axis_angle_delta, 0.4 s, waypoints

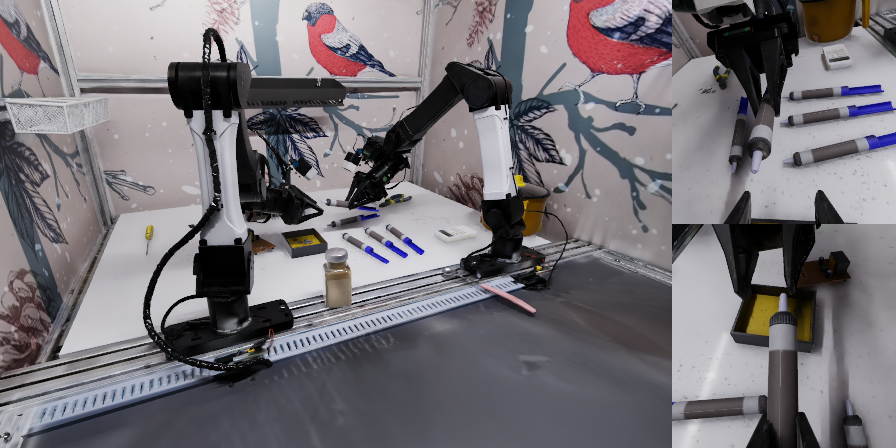R 304 -59 93, -9 82 -56, 99 11 1, 18. L 276 54 105, 12 -94 -31, -98 -5 -21, 40. Camera -511 336 390, 85 -37 -37, -40 -92 0

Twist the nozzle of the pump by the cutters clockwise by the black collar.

right position: 1.8 -4.9 -0.9; rotation: -1.00 -0.01 0.01 3.8; gripper: 0.0
left position: -0.3 0.9 0.5; rotation: -0.23 0.92 0.32 2.9; gripper: 4.0
